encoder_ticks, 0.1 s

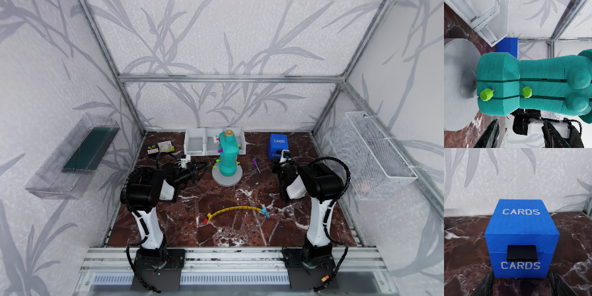R joints 10 121 36 77 17 2, 469 -272 82, 98 -11 -15, -11 -99 0, 51. L joints -4 110 32 73 53 -85, 376 131 132, 50 -86 -6, 3 -5 100, 39. Camera -120 57 887, 63 -1 -77, 0 -100 1
2162,3425,2457,2927,2240,2071,51,1997,3302,2411,2882,2654,1080,39

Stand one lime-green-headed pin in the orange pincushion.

2162,3425,2457,2926,2240,2071,52,1977,3324,2420,2952,2635,1036,38
